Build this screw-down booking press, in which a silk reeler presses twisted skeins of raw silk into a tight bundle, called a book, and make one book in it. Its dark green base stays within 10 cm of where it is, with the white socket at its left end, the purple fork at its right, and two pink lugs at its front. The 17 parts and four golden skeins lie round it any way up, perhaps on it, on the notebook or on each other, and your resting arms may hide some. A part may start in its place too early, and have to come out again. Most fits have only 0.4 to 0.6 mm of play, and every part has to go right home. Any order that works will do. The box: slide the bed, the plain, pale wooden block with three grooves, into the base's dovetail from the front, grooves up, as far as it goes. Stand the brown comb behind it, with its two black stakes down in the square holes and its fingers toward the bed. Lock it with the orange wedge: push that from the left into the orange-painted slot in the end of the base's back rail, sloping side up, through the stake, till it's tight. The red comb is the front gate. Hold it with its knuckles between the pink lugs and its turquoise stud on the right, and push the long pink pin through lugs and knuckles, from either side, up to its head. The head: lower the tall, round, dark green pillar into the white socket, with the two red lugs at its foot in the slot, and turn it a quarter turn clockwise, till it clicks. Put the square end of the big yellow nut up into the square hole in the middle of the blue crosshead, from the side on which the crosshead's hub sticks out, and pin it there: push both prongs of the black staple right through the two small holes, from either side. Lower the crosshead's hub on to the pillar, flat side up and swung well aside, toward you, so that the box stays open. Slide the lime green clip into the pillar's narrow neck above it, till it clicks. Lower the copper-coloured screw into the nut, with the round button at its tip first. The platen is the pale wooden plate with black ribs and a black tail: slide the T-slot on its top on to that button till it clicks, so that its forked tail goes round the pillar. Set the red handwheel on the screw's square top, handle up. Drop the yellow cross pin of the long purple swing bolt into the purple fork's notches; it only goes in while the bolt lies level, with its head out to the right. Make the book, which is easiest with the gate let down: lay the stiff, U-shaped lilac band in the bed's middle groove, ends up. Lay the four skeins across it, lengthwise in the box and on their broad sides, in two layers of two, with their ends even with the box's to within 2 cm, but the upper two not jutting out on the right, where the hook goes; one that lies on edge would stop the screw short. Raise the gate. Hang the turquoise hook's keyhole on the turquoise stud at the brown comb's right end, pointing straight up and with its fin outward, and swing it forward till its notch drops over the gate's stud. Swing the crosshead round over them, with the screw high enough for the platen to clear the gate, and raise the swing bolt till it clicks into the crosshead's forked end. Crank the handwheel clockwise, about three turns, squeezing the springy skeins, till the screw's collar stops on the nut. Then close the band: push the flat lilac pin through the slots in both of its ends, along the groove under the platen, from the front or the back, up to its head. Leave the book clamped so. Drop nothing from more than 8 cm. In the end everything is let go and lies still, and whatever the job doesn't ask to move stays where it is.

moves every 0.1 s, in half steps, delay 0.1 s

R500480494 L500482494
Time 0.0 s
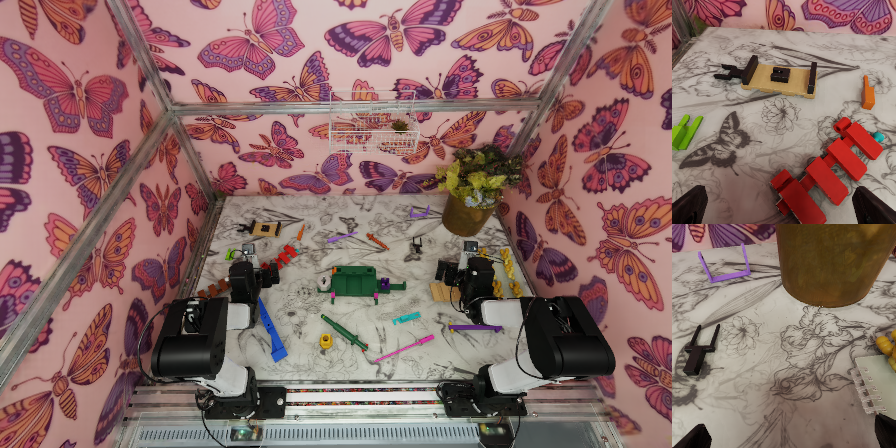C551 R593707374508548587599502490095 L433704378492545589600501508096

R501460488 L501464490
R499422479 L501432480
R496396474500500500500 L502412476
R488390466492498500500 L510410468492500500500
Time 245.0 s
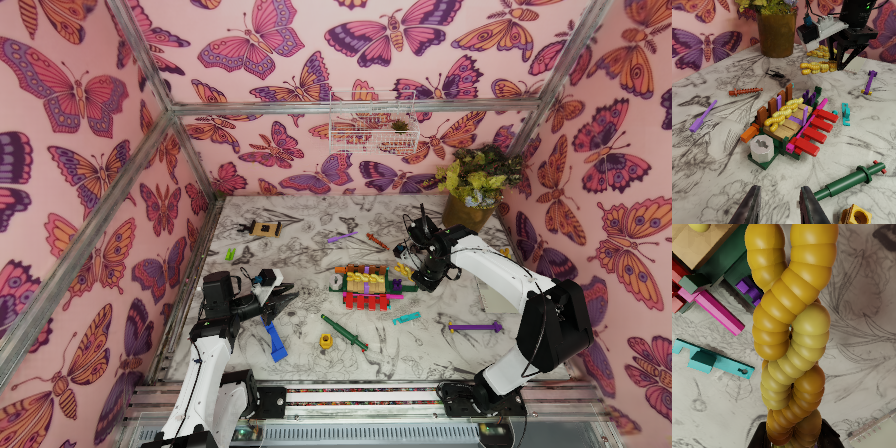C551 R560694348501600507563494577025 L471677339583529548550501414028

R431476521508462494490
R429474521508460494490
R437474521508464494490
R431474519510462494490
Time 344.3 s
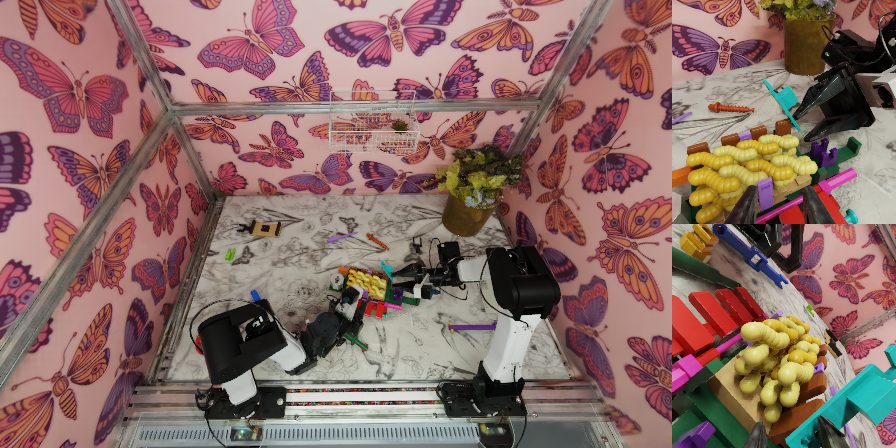C551 R542706359401516498486423563029 L517694342563518576577500436032

R503506505497502497500
R503504505
R503502503
R503502503
R503494503
R503486505
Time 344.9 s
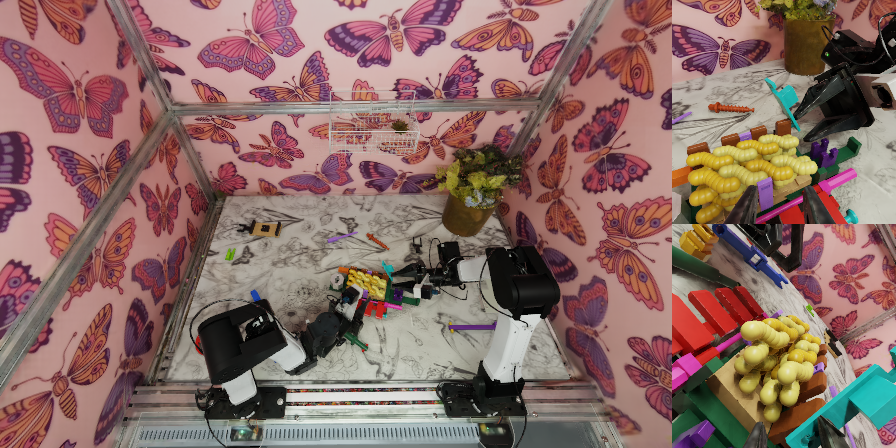C551 R542706360401516498486423563029 L517694342563518576577500436032

R502478507
R502472509497502497500
R503464513
R502456515500500500500
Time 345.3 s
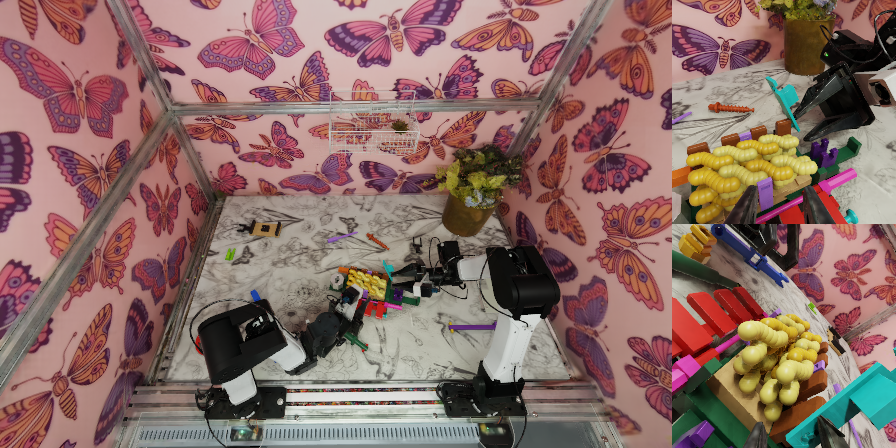C551 R543707360402518498485427566029 L517694342563518576577500436032

R502450517
R500438516505498505500
R499438512512498509500
R498436510518496511500
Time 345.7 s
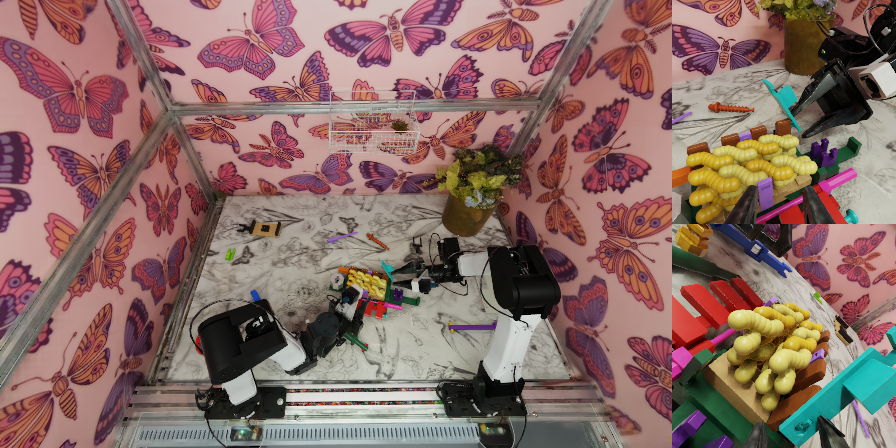C551 R543707362403523499483431570029 L517694342563518576577500436032

R499440506518496511500
R499442506517496513500
R499444504517496513500
R499444506517496513500
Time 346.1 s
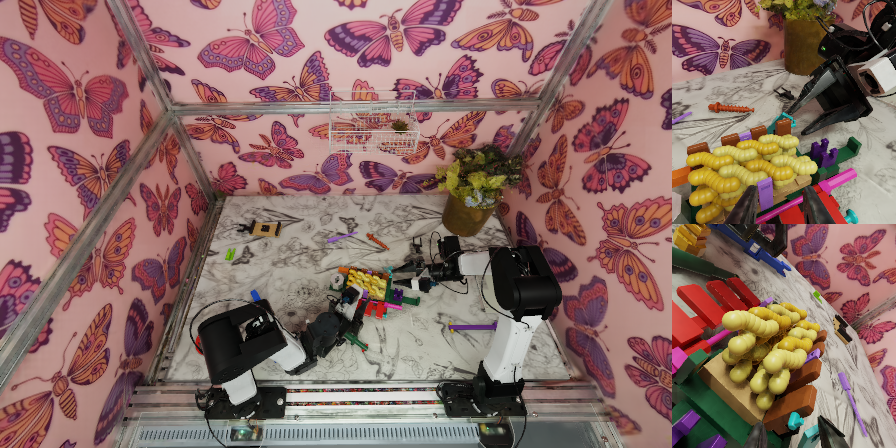C551 R543706362403524499482431570029 L517694342563518576577500436032

R497444505517496513500
R497444503517496513500
R497448503515496512500
R497462503512496511500
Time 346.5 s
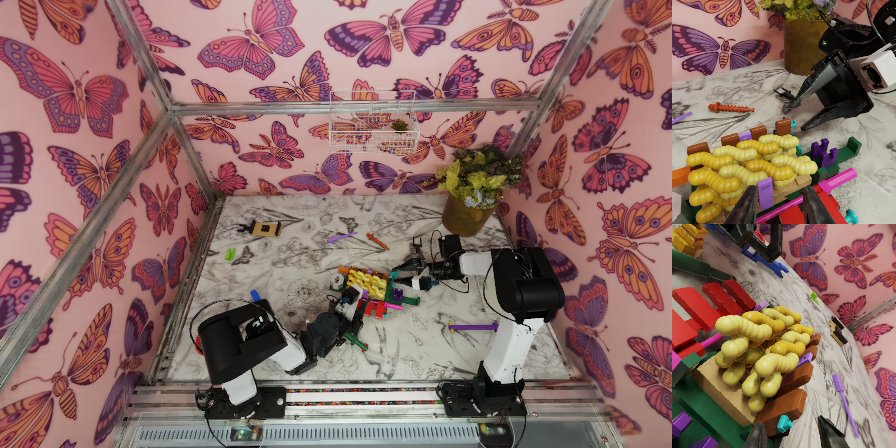C551 R543703362403523500483428568029 L517694342563518576577500436032

R498478501506496510500
R498490500502498507500
hold
hold
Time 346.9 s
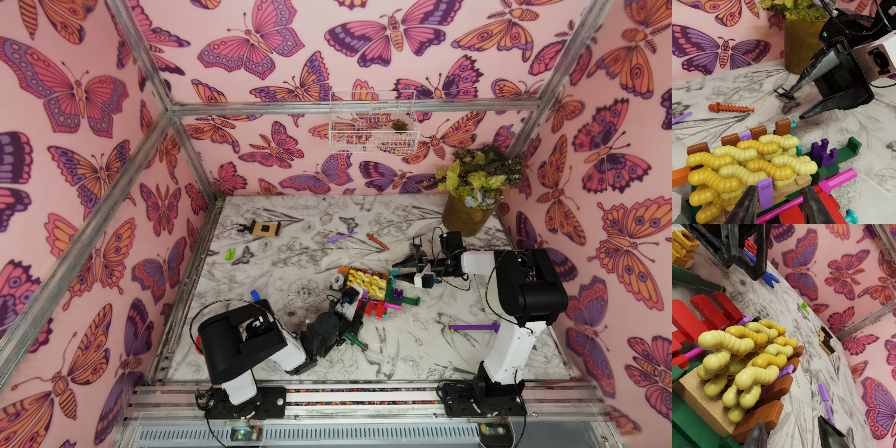C551 R543699363402519499485425565029 L517694342563518576577500436032

R500504498
R500506498
R500506498
R501506496
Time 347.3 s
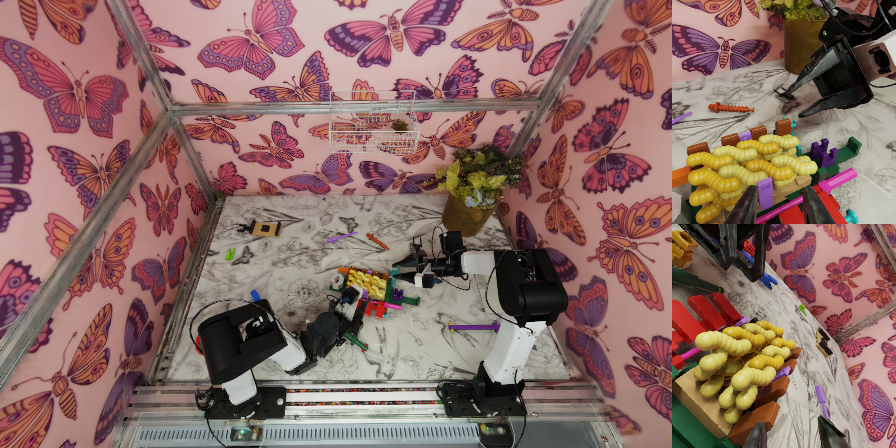C551 R543698363402518499486424564029 L517694342563518576577500436032

R501506496
R501506496
R501506496
R500504498
